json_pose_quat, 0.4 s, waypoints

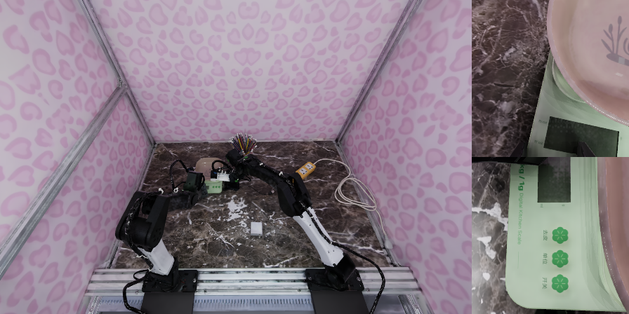R 402 116 20, -6 53 -84, 100 3 -5, 9. L 385 242 33, 62 3 -79, 21 -97 14, 36. Camera -119 50 885, 64 1 -77, -1 -100 -1
{"right": {"position": [0.402, 0.116, 0.020], "rotation": [0.215, -0.673, -0.685, -0.177], "gripper": 0.009}, "left": {"position": [0.385, 0.242, 0.033], "rotation": [0.029, 0.936, 0.125, 0.327], "gripper": 0.036}}

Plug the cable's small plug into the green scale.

{"right": {"position": [0.421, 0.106, 0.023], "rotation": [0.200, -0.682, -0.676, -0.196], "gripper": 0.000}, "left": {"position": [0.381, 0.236, 0.031], "rotation": [0.043, 0.940, 0.111, 0.320]}}
